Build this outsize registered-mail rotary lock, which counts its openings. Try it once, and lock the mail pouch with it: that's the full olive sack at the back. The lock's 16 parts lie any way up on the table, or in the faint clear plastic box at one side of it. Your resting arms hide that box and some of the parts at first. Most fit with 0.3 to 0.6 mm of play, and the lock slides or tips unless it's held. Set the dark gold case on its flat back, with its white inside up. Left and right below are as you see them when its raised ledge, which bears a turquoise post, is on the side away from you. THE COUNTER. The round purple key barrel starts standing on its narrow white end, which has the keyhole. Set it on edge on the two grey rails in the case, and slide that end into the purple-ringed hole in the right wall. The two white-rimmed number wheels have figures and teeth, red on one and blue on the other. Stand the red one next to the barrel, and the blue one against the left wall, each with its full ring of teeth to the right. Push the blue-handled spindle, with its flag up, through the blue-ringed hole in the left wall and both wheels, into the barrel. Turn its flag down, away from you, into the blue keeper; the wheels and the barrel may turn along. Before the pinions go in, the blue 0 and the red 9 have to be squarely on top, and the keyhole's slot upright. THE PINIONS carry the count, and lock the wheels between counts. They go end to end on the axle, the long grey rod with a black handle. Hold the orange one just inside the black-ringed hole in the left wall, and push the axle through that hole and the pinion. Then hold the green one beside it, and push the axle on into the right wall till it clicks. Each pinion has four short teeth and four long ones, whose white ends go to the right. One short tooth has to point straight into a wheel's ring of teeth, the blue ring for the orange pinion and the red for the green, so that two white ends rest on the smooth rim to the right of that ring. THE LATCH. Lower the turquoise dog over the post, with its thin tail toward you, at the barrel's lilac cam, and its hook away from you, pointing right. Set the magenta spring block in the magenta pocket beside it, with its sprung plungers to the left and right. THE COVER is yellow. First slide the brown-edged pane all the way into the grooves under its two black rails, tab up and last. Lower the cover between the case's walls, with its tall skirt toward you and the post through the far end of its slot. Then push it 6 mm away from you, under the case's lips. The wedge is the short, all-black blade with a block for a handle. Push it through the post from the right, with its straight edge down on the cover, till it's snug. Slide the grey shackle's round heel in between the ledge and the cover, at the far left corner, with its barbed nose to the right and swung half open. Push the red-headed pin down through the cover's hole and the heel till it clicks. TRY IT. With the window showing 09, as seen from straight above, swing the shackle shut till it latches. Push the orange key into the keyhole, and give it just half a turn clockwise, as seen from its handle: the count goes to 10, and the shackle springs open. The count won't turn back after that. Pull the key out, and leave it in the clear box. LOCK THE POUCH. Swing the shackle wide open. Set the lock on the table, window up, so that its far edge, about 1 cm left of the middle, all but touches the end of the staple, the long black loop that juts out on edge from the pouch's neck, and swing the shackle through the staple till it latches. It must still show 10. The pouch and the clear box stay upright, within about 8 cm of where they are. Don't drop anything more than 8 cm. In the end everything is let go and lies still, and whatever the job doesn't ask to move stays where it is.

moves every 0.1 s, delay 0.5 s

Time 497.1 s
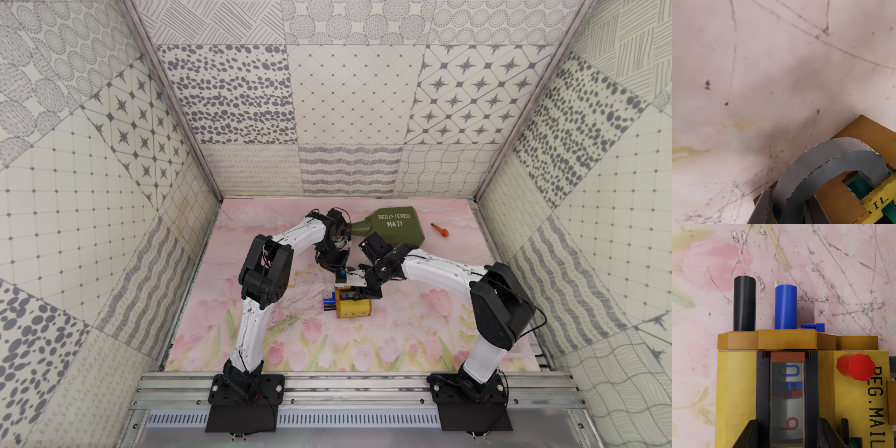C551 R512704340449586496492500600034 L503714363535592482583461461018

R510514495497501493490 L492502499500499504500
R510514495497501494490 L492502499500499504500
R510514495496501494490 L492503499499499504500
R510514495497501494490 L492502499499499504500
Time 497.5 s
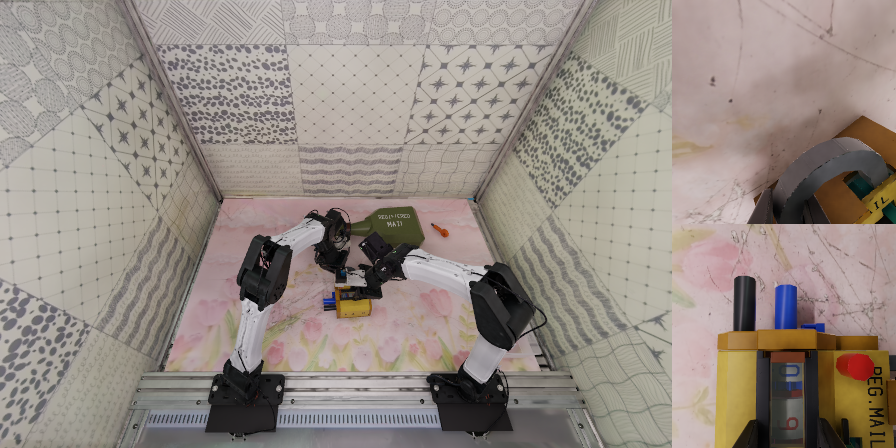C551 R512704340449586496492500600034 L502714363536592484584461463018

R509514495497500494490 L492502499499499504500
R509514495496501494490 L493502499499499504500
R510514495496501494490 L496501499500500502500
R509514495497500494490 L499500500500500501500
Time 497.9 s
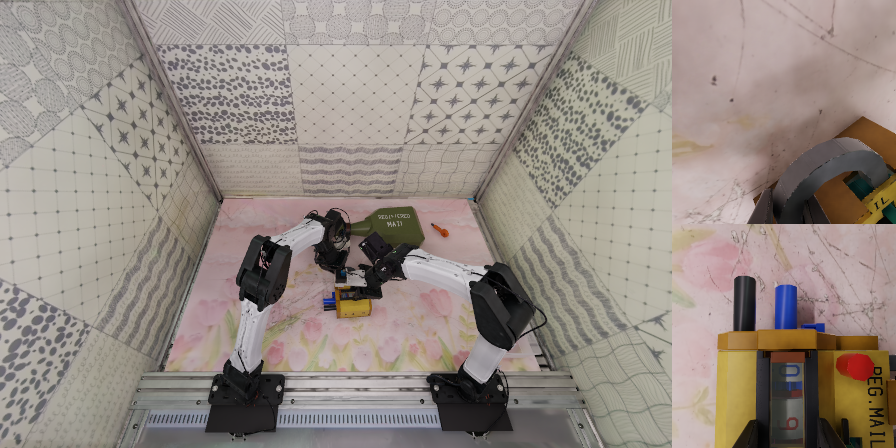C551 R512704340449586496492500600034 L502714363536592484584461463017

R509514495497501494490 L500500500
R509514495497501494490 L500500500500500500514
R510514495497501494490 L500500500500500500507
R510514495496501494490
R510514495497501494490 L504497499
R510514495497501494490 L503498499
R510514495497501494490 L503498499
R509514495496501494490 L503498499
R510514495497501494490 L503498499
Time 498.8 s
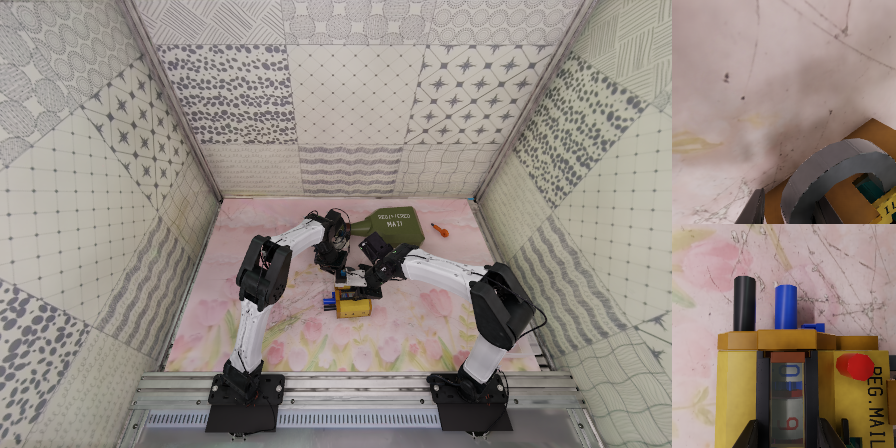C551 R512704340449586496492500600034 L501715363534593485586463464026

R510514495497501494490 L503498499
R510514495496501494490 L503498500
R510514495496501494490 L502498500
R509514495497501494490 L502498500
R509514495496500494490 L502498500
R510514495496501494490 L502498500
R510514495496501494490 L502499500
R510514495496501494490 L502499500
R509514495497501494490
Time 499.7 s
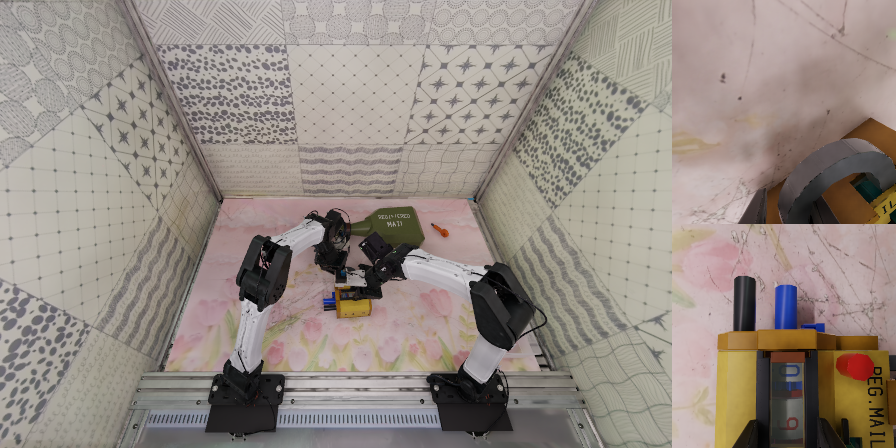C551 R512704340449586496492500600034 L501715363534593485585463463025

R510514495496501494490
R510514495496501494490
R509514495496501494490
R509514495497501494490
R510514495497501494490
R510514495496501493490
R509514495496501494490
R509514495497501494490
R510514495497501494490
R505507498498500497490
R500500501500500500490
R500500500500500500514
R501501501500500499514
R502501500500500499513
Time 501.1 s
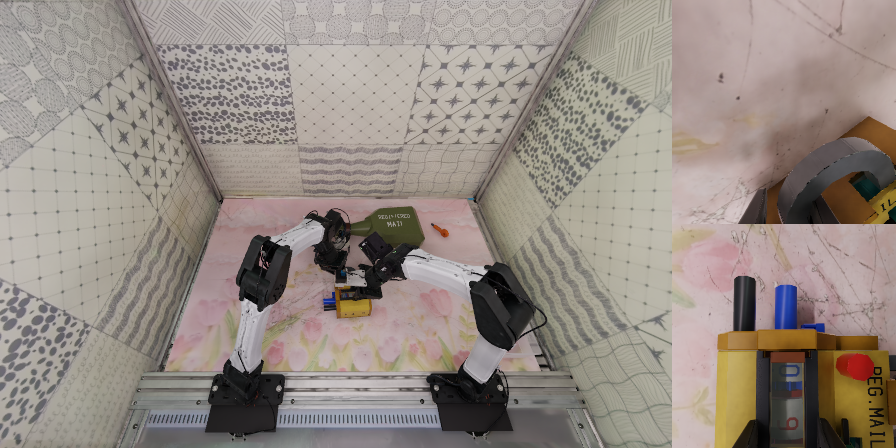C551 R512704340449586496492500600034 L501715363535593484585462463025

hold
hold
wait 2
R499498501
R499498502
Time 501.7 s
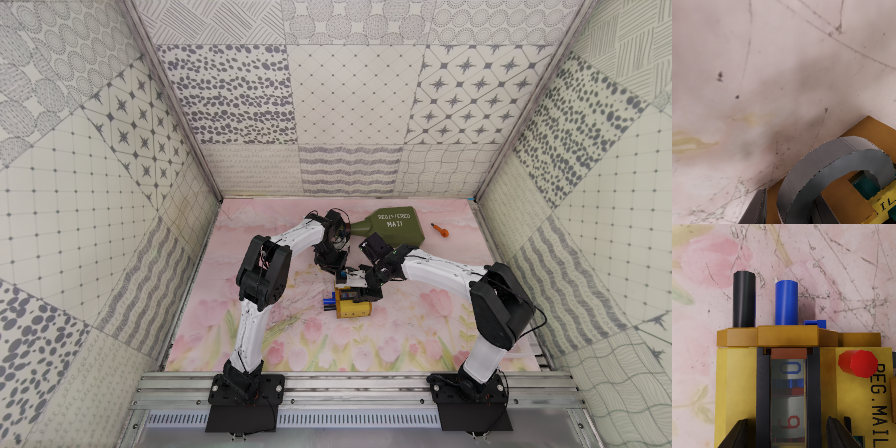C551 R512705340450587496492500600046 L502715363535592484585462464025

R499498501
R499498501
R499498501
R499498501
R499498501
R499498502
R499498502
R499498502
R499498502
R499498501
R499499501
R499499501
hold
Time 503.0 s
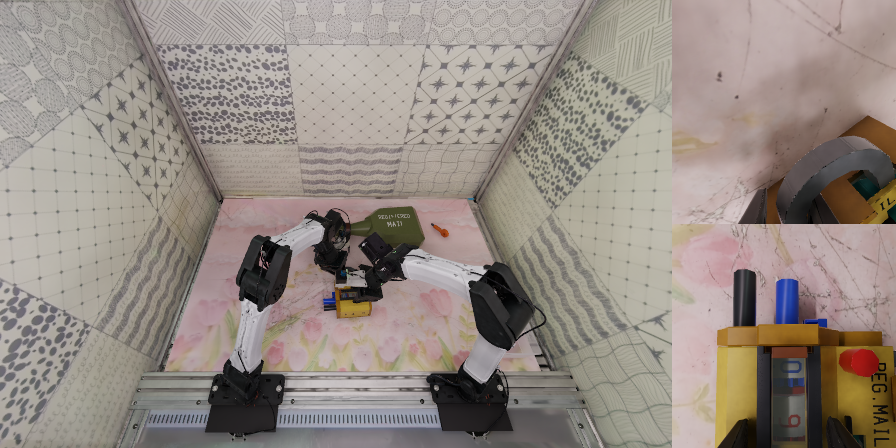C551 R512705340451587496492500600046 L502714363535592484585462463025

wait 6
R502495501 L497493501
R505492501 L494487501
R511477501 L490475502
R516462499500501501500 L484466502
R519444501500504502500 L478455494501497497500
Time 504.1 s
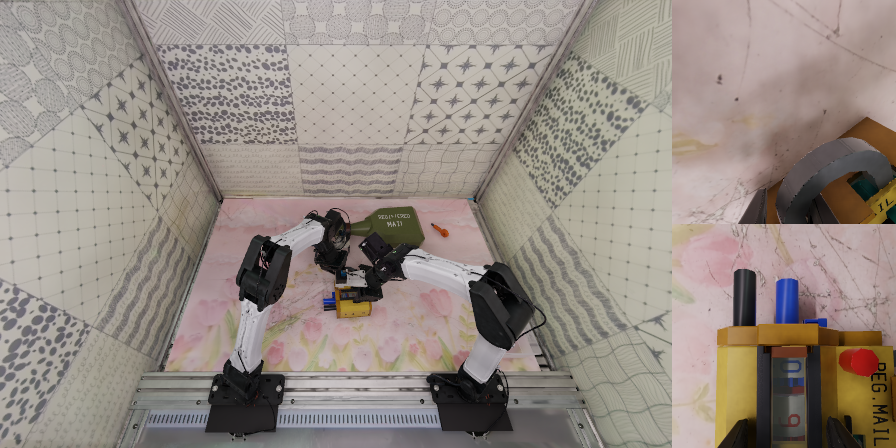C551 R512705340451587496492500600046 L502714363535592485585462463025

R520432501500507504500 L474449485502494494500
R524440504499509504486 L470454473503492492500
R528454503497511503486 L469463470504491492500
R531468503494511502492 L471476472503491492500
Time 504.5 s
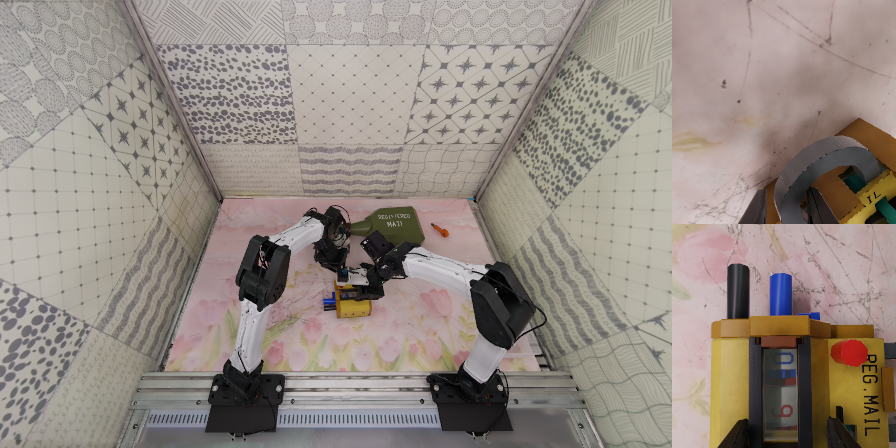C551 R515702342451587497493500600046 L501710365536592486585462464025

R533476505494511503500 L472485476504490492500
R533477509496511504500 L473489479506490491500
R534477510497511505500 L472489478506491491500
R533478512499511505500 L472489479508491491500
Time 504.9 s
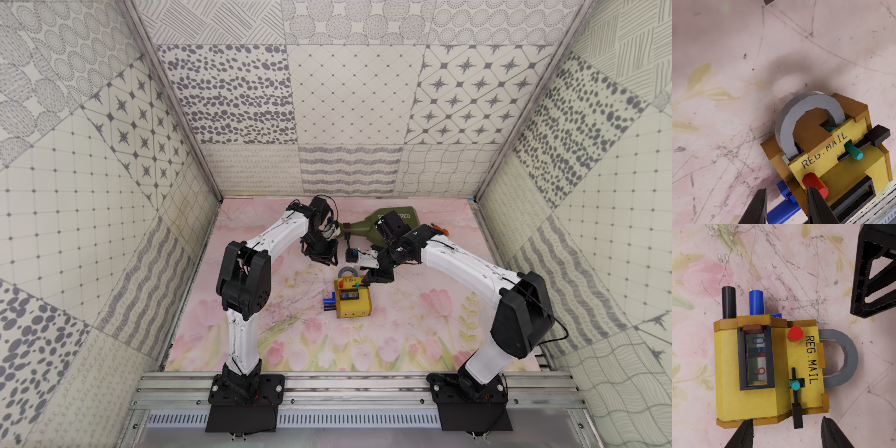C551 R521682348447584506502494600033 L492695360543590493585457468025

R532480514500510506500 L472492479509491491500
R532482514500509506500 L472496478508491491500
R532485515501508506500 L475504481509492491500
R531487516501508506500 L479512484509492492500
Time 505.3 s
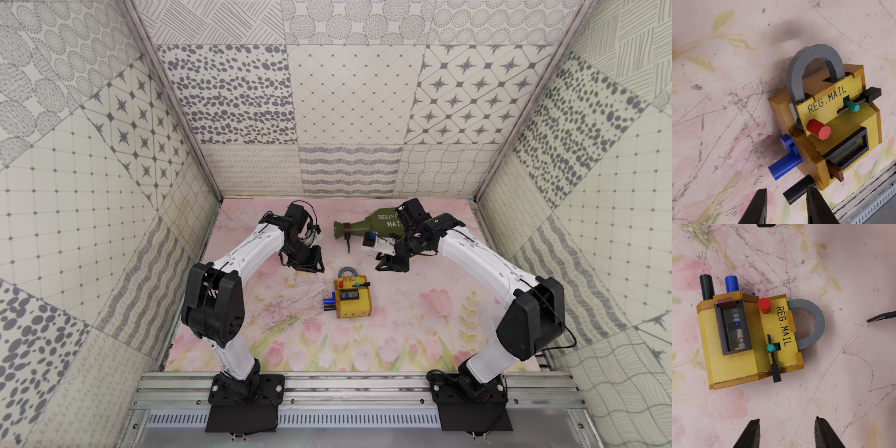C551 R533678354447584511517498599033 L482691351549587501585452476025

R530491516501508505500 L482518485510493492500
R529494517500508505500 L490513492508496494500
R529498519500508505500 L496505500507499496500
R529501521500508506500 L501499505506502498500
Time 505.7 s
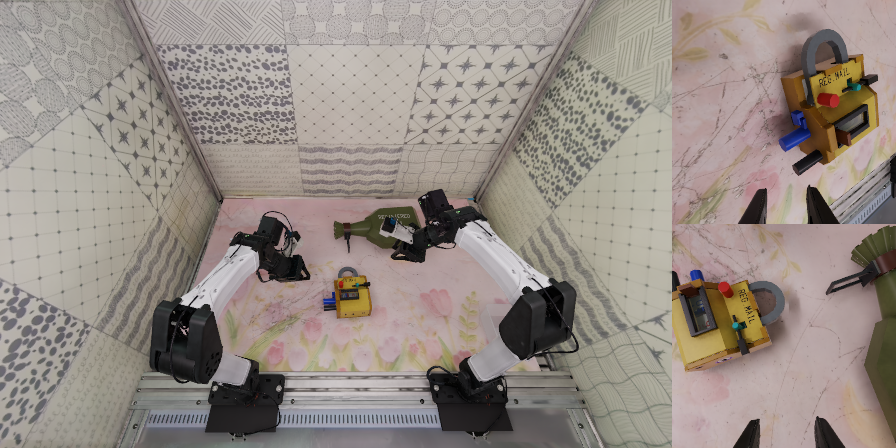C551 R545674362446582519531498595033 L472688344556582514583447482025

R530504522500507506500 L501500503504502499500
R529503524502507506500 L500502501
R528503525503507505500 L500502500
R528504525503507505500 L500503499
